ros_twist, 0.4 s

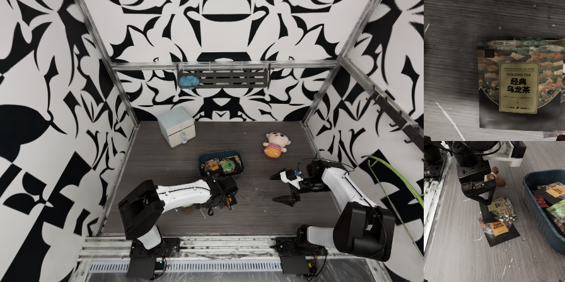R 183 -189 185, 7 91 -40, 100 -8 0, 87. L 180 80 59, 25 9 -96, 13 -99 -5, 86. Camera -124 71 883, 63 -1 -78, -1 -100 0

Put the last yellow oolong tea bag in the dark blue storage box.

right_twist: {linear: {x: 0.000, y: 0.000, z: 0.000}, angular: {x: 0.00, y: 0.00, z: 0.00}}
right_gripper: {position: 0.088}
left_twist: {linear: {x: -0.008, y: -0.006, z: -0.032}, angular: {x: 0.00, y: -0.01, z: -0.03}}
left_gripper: {position: 0.088}
